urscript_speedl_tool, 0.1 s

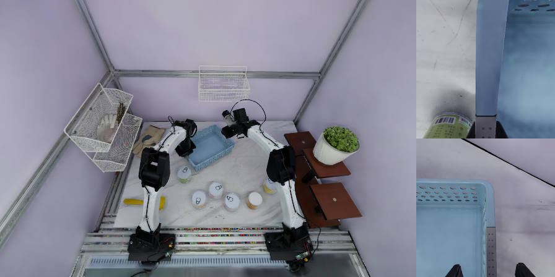R 119 773 696, -39 74 55, 81 0 58, 46. L -119 814 542, -6 100 6, 83 2 56, 11. Camera 892, 1 77 63, 100 -1 0

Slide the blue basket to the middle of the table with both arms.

speedl(in_tool([-0.048, 0.002, 0.062, 0.00, 0.00, 0.00]), a=5) # right
rq_move(122) # right
speedl(in_tool([0.000, 0.000, 0.000, 0.00, 0.00, 0.00]), a=5) # left
rq_move(255) # left
